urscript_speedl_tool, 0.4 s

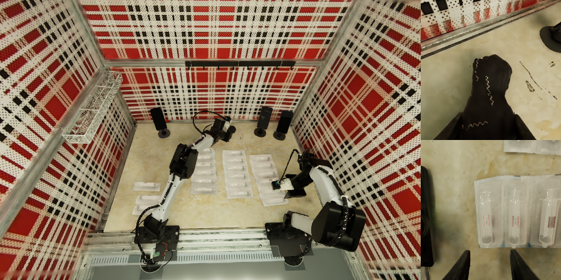R 379 812 319, -24 97 -4, -10 2 99, 45. L 126 856 731, 50 62 60, 81 -9 -58, 52. Camera 910, 1 78 62, 100 -2 0

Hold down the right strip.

speedl(in_tool([0.000, 0.000, 0.000, 0.00, 0.00, 0.00]), a=5) # right
rq_move(133) # right
speedl(in_tool([-0.009, -0.002, 0.018, 0.00, 0.01, 0.00]), a=5) # left
rq_move(125) # left
